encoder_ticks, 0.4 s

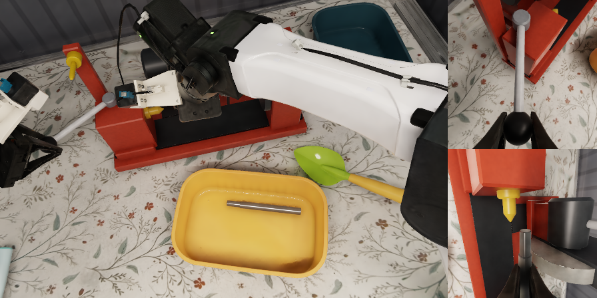R joints 37 122 108 -43 10 -55, 449 4 138, 52 19 -83, 85 -6 52, 12. L joints 5 99 77 -45 33 51, 401 244 144, 36 -51 -78, -81 -59 2, 28. Camera 61 -12 625, 48 -4 -88, -22 -97 -8
2468,3441,3278,1559,2163,1421,12,2100,3175,2922,1535,2421,2624,28

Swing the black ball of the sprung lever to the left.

2462,3468,3274,1562,2147,1403,0,2099,3172,2915,1551,2427,2623,21
